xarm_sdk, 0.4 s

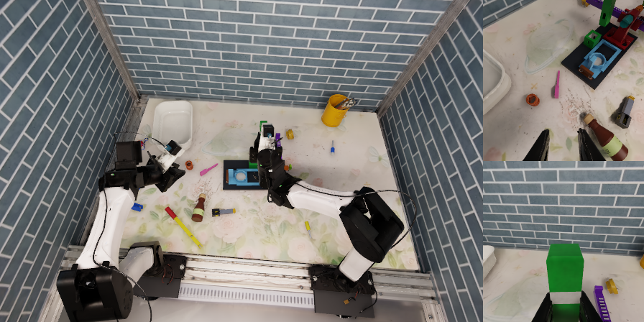R 405 -19 220, 99 11 -13, 11 -99 1, 24. L 270 252 183, 55 -50 -67, -67 -74 0, 30. Camera -107 35 911, 51 2 -86, 7 -100 2
right.set_servo_cartesian([405.1, -18.5, 219.7, 177.2, -82.3, 9.0])
right.set_gripper_position(222)
left.set_servo_cartesian([270.2, 251.6, 182.9, -179.8, -47.6, -42.5])
left.set_gripper_position(277)

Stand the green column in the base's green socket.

right.set_servo_cartesian([397.4, -2.8, 219.1, -76.4, -88.8, -99.0])
right.set_gripper_position(122)
left.set_servo_cartesian([270.3, 251.6, 183.0, -179.8, -47.6, -42.5])
left.set_gripper_position(282)
